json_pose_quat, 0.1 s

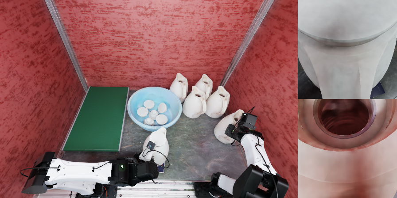R 267 -459 140, 48 -32 -82, -56 -83 0, 24. L 123 37 159, 65 -41 -64, -53 -84 -1, 24. Camera -125 66 867, 67 -3 -74, -2 -100 3
{"right": {"position": [0.267, -0.459, 0.140], "rotation": [0.087, 0.912, -0.279, 0.289], "gripper": 0.024}, "left": {"position": [0.123, 0.037, 0.159], "rotation": [0.113, 0.869, -0.254, 0.410], "gripper": 0.024}}

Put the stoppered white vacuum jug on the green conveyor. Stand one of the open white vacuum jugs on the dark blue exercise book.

{"right": {"position": [0.275, -0.463, 0.184], "rotation": [0.095, 0.900, -0.277, 0.325], "gripper": 0.000}, "left": {"position": [0.127, 0.034, 0.213], "rotation": [0.136, 0.858, -0.231, 0.438], "gripper": 0.000}}
